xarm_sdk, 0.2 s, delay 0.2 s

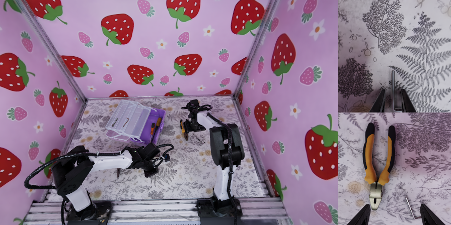R 409 -223 68, 27 5 -96, 16 -99 0, 71. L 194 -2 14, 10 -33 -94, -96 -29 0, 22. Camera -121 -100 900, 63 2 -78, -2 -100 -3
right.set_servo_cartesian([409.0, -223.2, 67.7, -179.8, -15.8, 9.3])
right.set_gripper_position(650)
left.set_servo_cartesian([194.0, -2.0, 14.2, -180.0, -20.0, -73.1])
left.set_gripper_position(201)

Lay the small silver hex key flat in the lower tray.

right.set_servo_cartesian([370.7, -255.2, 65.6, -179.8, -25.1, 22.8])
right.set_gripper_position(656)
left.set_servo_cartesian([193.4, -0.6, 11.8, -180.1, -19.8, -72.6])
left.set_gripper_position(214)
